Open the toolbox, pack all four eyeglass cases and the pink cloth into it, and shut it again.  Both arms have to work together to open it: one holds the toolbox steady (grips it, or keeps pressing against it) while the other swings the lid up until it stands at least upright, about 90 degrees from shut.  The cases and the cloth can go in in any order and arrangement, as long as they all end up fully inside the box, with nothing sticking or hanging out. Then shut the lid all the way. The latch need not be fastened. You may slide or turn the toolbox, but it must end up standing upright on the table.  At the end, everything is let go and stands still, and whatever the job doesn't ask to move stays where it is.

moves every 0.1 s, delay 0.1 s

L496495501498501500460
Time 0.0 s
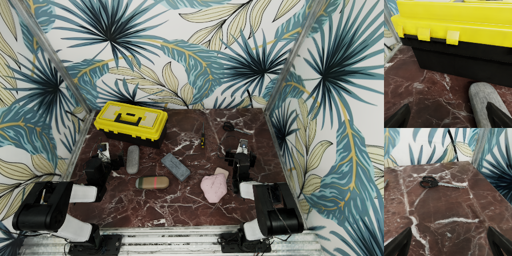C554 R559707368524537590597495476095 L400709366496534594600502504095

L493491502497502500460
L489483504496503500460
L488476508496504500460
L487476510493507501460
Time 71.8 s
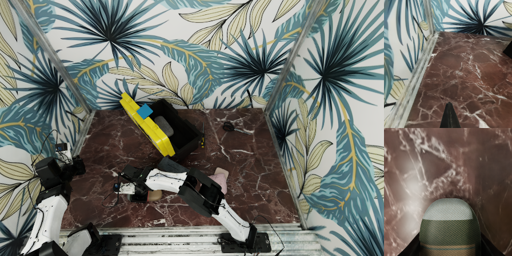C554 R433731318462592499498501600057 L373688349485549586598500517000

R499480501
R501466501501501502490
R504455501502501502490
R517445500503503504490
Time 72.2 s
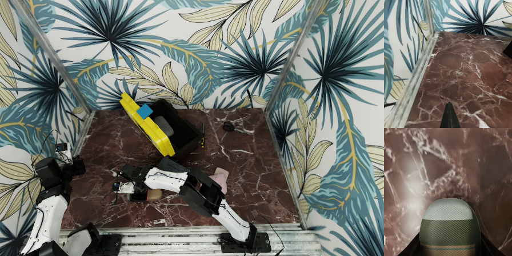C554 R434727318464593498498502600057 L373688349485549586598500517000

R526437501504505506490
R538440502505507507490
R546450503505508506490
R550462505504509505490
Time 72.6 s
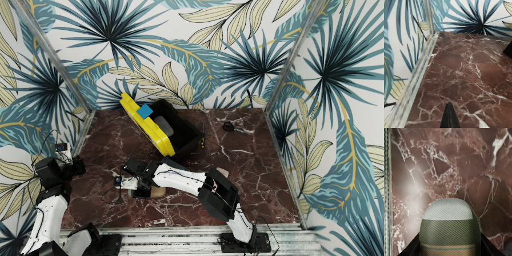C554 R443708317457590503502497600057 L373688349485549586598500517000

R551467505504510505490
R546470506504509506490
R542472507504509506490
R536475508504508506490
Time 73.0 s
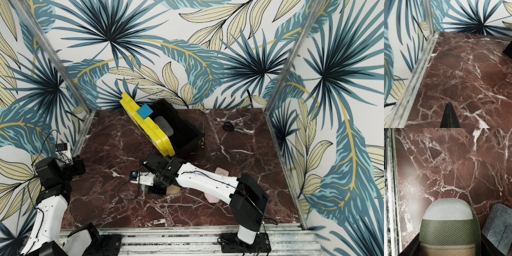C554 R459697319453588510510494599057 L373688349485549586598500517000

R536479508504508506490
R538481508503507505490
R539480509503507505490
R527484506502505504490
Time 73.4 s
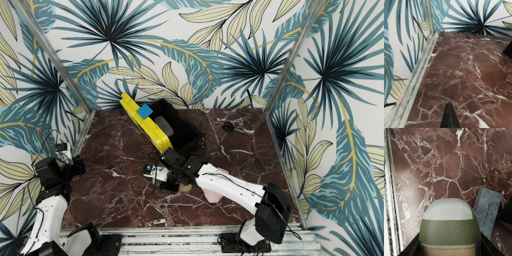C554 R471690322449585517519491598057 L373688349485549586598500517000

R527486506502504504490
R529487507501504505490
R536485509501505505490
R527486507502503505490
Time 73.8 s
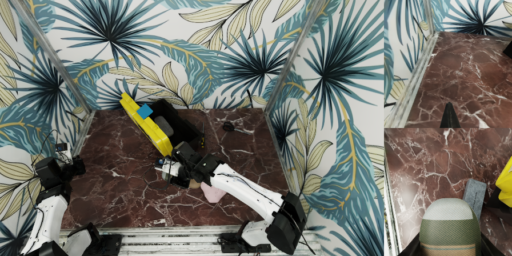C554 R482684326448582523527490596057 L373688349485549586598500517000

R523486509502503505490
R524488512501503505490
R529487518500505505490
R522488514501503504490
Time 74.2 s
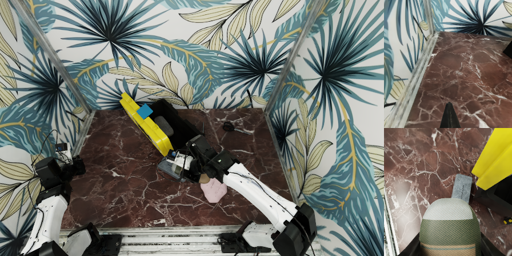C554 R491680332447580528534490593057 L373688349485549586598500517000

R516485516501502505490
R513480523502503506490
R516477532503505507490
R511484526502504505490
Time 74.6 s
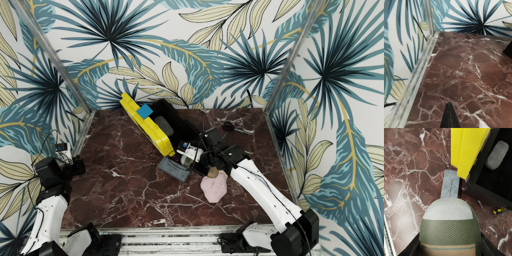C554 R499675339446578533541491591057 L373688349485549586598500517000

R505489527500503505490
R501490531500503505490
R501487540500505506490
R501489532501504505490
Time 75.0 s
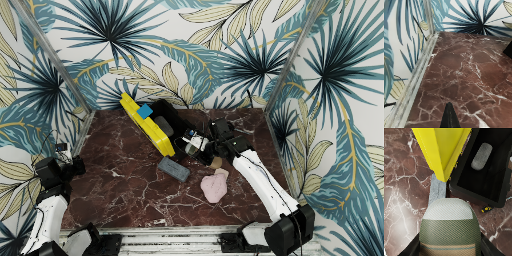C554 R502673349446576535547493588057 L373688349485549586598500517000

R496489532501505504490
R491489535501505505490
R488488544501507505490
R492493535500507505490
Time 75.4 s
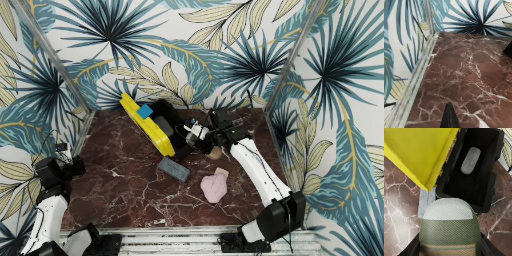C554 R500670360446575538551493586057 L373688349485549586598500517000

R489494535500508505490
R486494538501509505490
R481492547502510505490
R486495537502509504490
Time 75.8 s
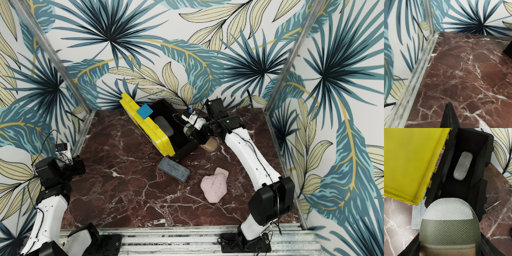C554 R497669370447574540557496582057 L373688349485549586598500517000

R482498535502509503490
R477499534502509503490
R470499540502510504490
R477502532502508504490
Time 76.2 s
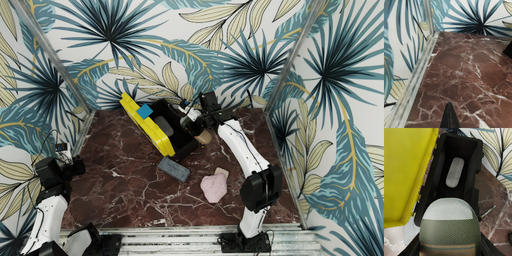C554 R491670380449574544563497578057 L373688349485549586598500517000

R478506531502509504490
R476507532503510504490
R469506537504510505490
R473505531504509504490
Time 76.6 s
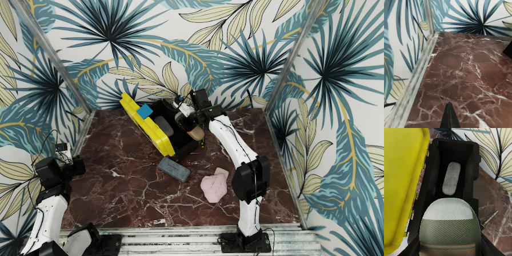C554 R485674388451573547568499573057 L373688349485549586598500517000

R477507526504508504490
R482505523504508504490
R482502523505507504490
R482502522505506504490
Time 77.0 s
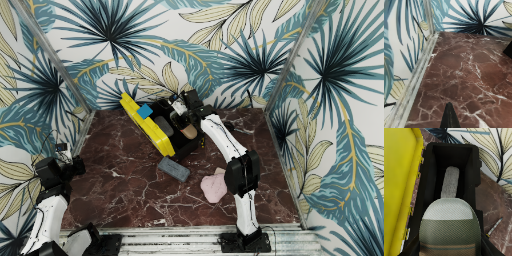C554 R480678393453573549572500569057 L373688349485549586598500517000

R483502519504505504490
R485501516504505504490
R487500515504504504490
R487500514504504503490
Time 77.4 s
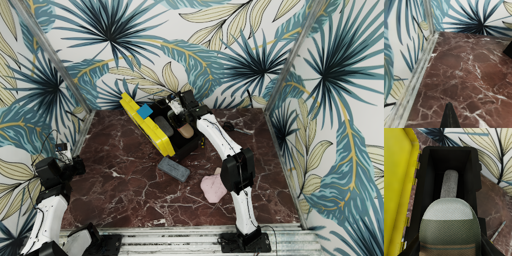C554 R477680396454573551574501567057 L373688349485549586598500517000

R487499515505504503490
R486500515505503503490
R488499512504503503490
R490498511504502503490
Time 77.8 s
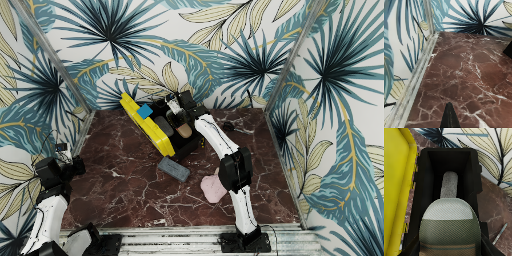C554 R475681397454572552575500566057 L373688349485549586598500517000

R492496510504502503490
R492495509504502503490
R492495509504502503490
R493496509504502503490
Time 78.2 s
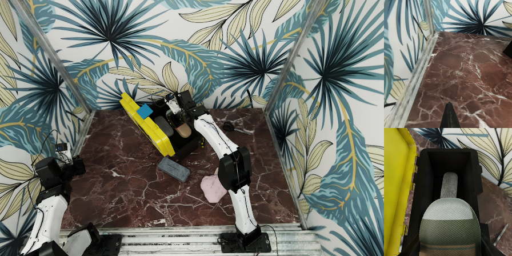C554 R475681398454572553576501565057 L373688349485549586598500517000

R494498507503501502490
R496498505
R498499502
hold
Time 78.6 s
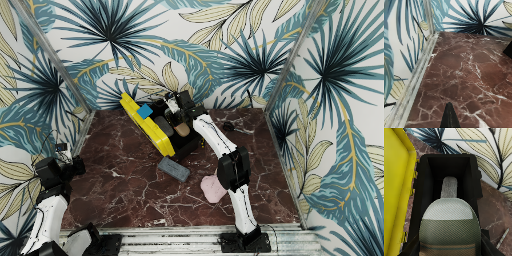C554 R473681400453569555576501565057 L373688349485549586598500517000

hold
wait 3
R498513502497500498490
R495525506494500495490
R494540507492500493490
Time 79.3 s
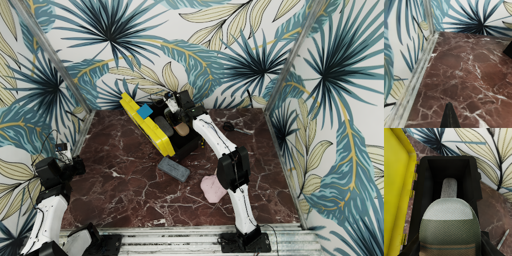C554 R472681401453569555576500565057 L373688349485549586598500517000

R497552503489500491490
R501555498488500490490
R504551496490500491490
R505547495492499492490
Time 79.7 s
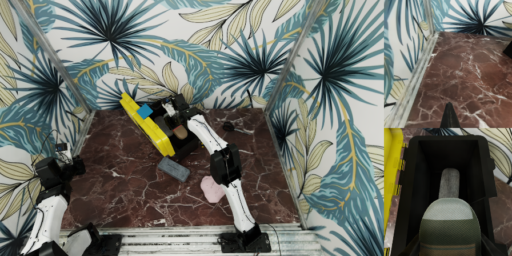C554 R470697403459577548577501564057 L373688349485549586598500517000

R505544493493499493490
R506548492493499494490
R507550491493499494490
R506544492494499495490
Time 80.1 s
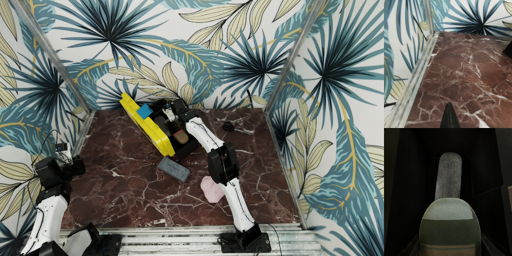C554 R472708401463582543577501564057 L373688349485549586598500517000

R506536494496499495490
R505529495497499496490
R506527495498498497490
R505525494497498497490
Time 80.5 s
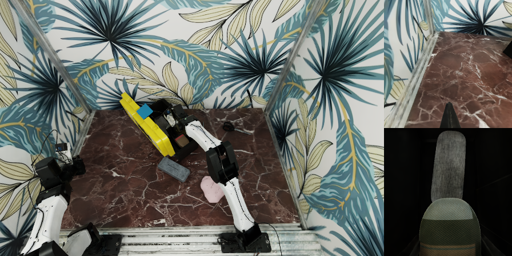C554 R473716400465584541577501564057 L373688349485549586598500517000

R506523494497498497490
R505519495498499497490
R506520495498499497490
R507520494497499497490
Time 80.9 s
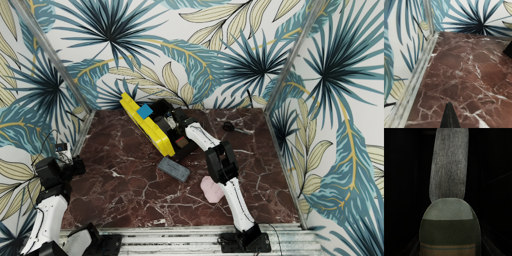C554 R473720399465585541577501564057 L373688349485549586598500517000

R506518494497499497490
R506516495498499497490
R506515495498499497490
R506514495497499497490
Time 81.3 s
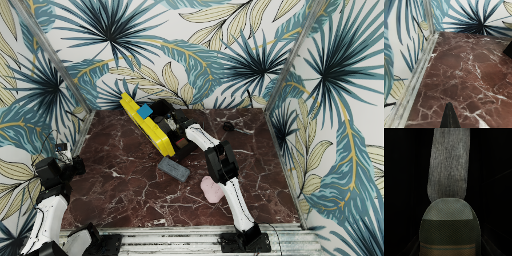C554 R474722399466585540577501564057 L373688349485549586598500517000

R505511495497499498490
R505510495498499498490
R505510495498499498490
R505509496498499498490
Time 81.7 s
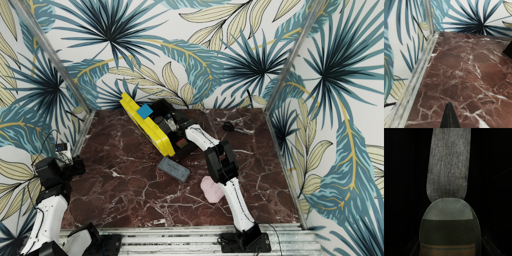C554 R474723398466585540577500564057 L373688349485549586598500517000

R503504498
R503502499
R503502499
R502502499
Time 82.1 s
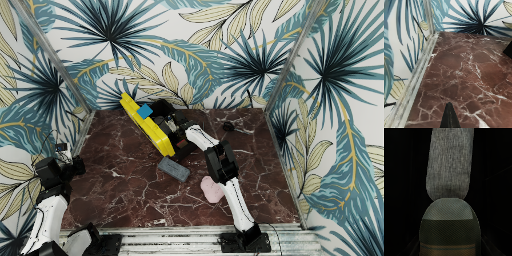C554 R474724398466586539576500565057 L373688349485549586598500517000

R501502499
R501502498
R501502499
R501502499
R501502499
R501502499
R501502499
R500502499
R500502499
R500502499
R501501499499500500514
R500500499500500500511
R500500500500500500507
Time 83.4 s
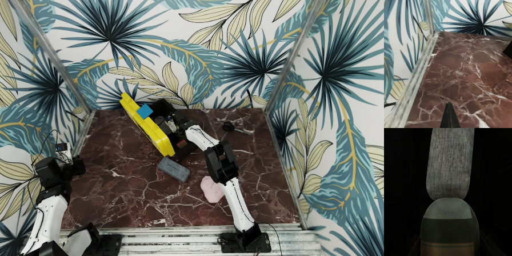C554 R474724397467586539576500565067 L373688349485549586598500517000

hold
R501487499
R502476497
R505457495
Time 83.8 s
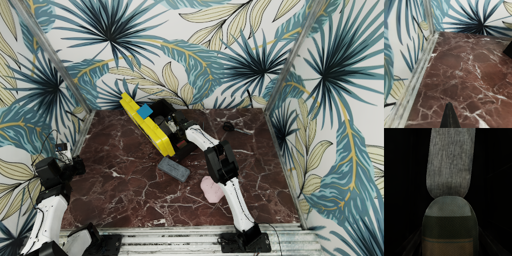C554 R475725396468587537576501565067 L373688349485549586598500517000

R506437495503500502500
R505419496505499503500
R503424501507500504500
R505425500507499504500
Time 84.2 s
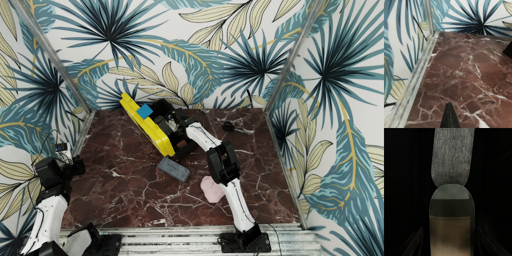C554 R476713394469588536576501565067 L373688349485549586598500517000

R518435490504492500500
R531437482502485498500
R537440477503480497500
R537443474504476497500
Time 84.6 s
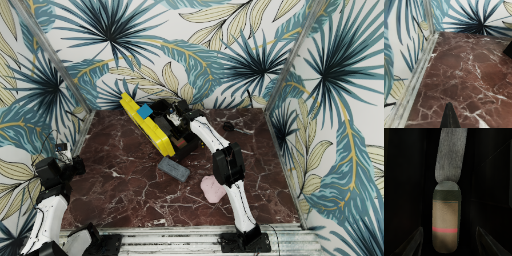C554 R484702391469589532570499572067 L373688349485549586598500517000

R524455478504480499500
R522469473502477497500
R524479470501475496500
R529483465500472495500
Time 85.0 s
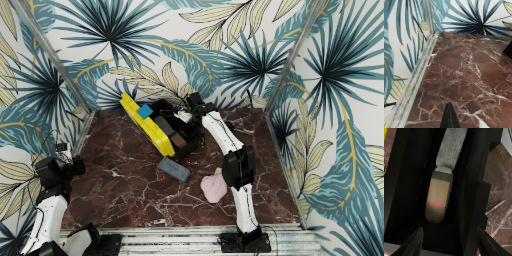C554 R494694386467591527554495584067 L373688349485549586598500517000

R532479465502471495500
R532477466503471496500
R529479464504470496500
R526484463503469496500
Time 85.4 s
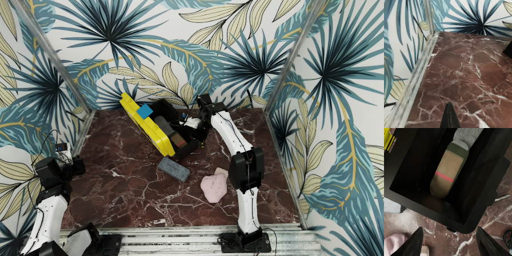C554 R505692377469593517531493595067 L373688349485549586598500517000

R524487462503469495500
R521489461503469495500
R520490460503470494500
R518490460503470494500
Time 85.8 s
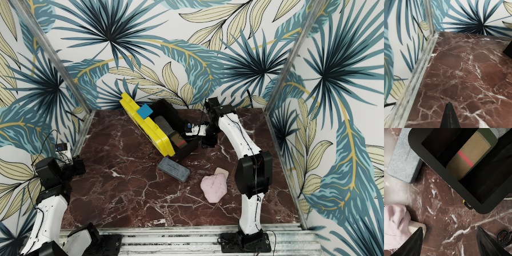C554 R513693367472596508503492600067 L373688349485549586598500517000

R517491461503471493500
R516493460503472492500
R515494459503472491500
R514495458503472491500
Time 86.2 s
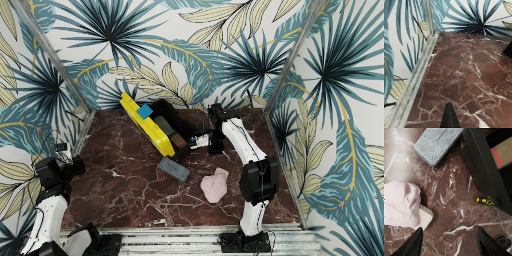C554 R518694356478597502476493597067 L373688349485549586598500517000

R512496458503472491500
R510498458503471491500
R509499458503472491500
R509501459503473491500
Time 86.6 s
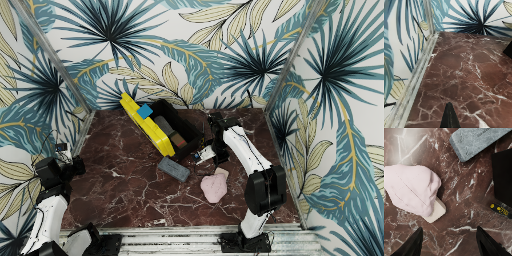C554 R521696344487599498450495587067 L373688349485549586598500517000

R508502464503475491500
R507501473503480493500
R506503481504484495500
R505504485503488496500
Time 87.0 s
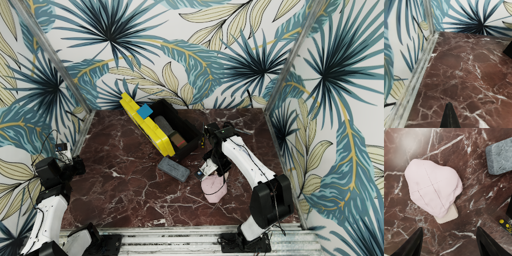C554 R523699335495600497433499574067 L373688349485549586598500517000

R504503486503490497500
R502501489503491498500
R501500490503492499500
R501500491503493499500
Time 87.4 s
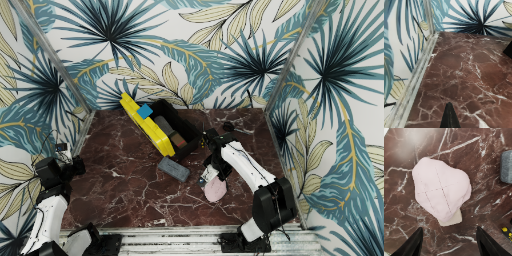C554 R524702332499600497427501568067 L373688349485549586598500517000

R501500490502494499500
R501500490502494499500
R501498491502495499500
R501496493502496500500
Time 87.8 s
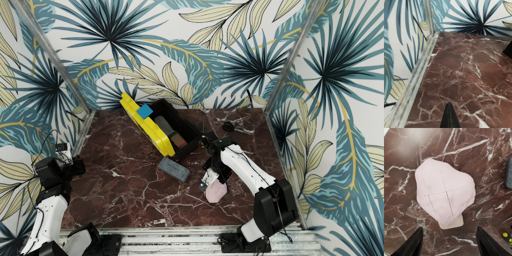C554 R524704330501600498424502564067 L373688349485549586598500517000

R501494495502497500500
R501494495
R501494495
R501494495
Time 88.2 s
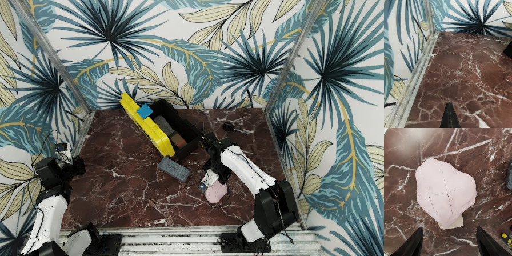C554 R524704330501600499423501563067 L373688349485549586598500517000

R501495495
R501497495
R501500496
R501500497
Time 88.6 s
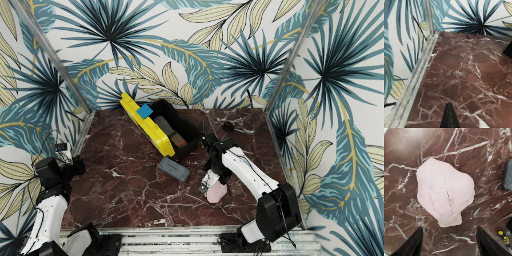C554 R524702329500600501422500562067 L373688349485549586598500517000

R501500498
hold
hold
hold
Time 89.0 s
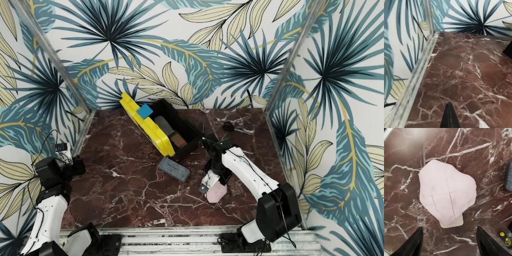C554 R524702328501600500422501562067 L373688349485549586598500517000

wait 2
R503513501500501500493
R506526501500501500493
R507535502500501500492
R505533507502501501495
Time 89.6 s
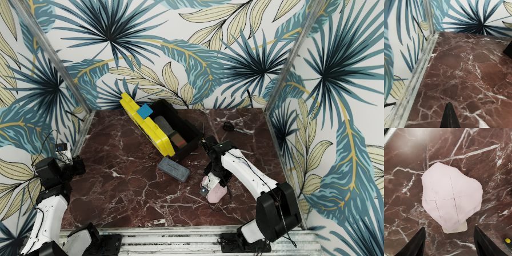C554 R526709326503600496422504562059 L373688349485549586598500517000

R502525512504502502500
R500523512504501502500
R499521511503501502500
R499519509
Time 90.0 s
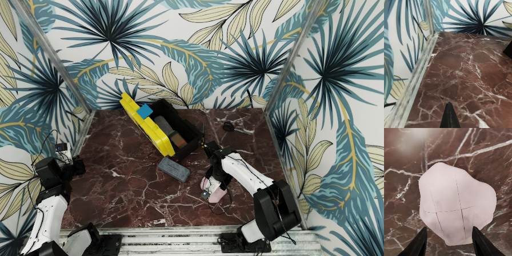C554 R527716326502600498422503562057 L373688349485549586598500517000

R500516508
R500514507
R500513506
R500514506
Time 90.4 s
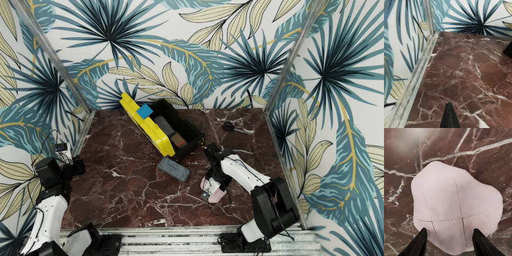C554 R527719327501600499422502562057 L373688349485549586598500517000

R500514505
R500513505
R500509505
R500507504
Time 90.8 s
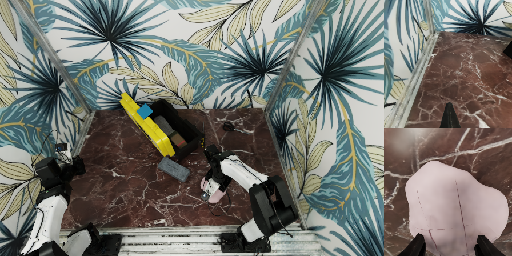C554 R527721327501600499422502562057 L373688349485549586598500517000

R500507504
R500507504
R500507504
R500507504
R500506504
R500505503
R500505503
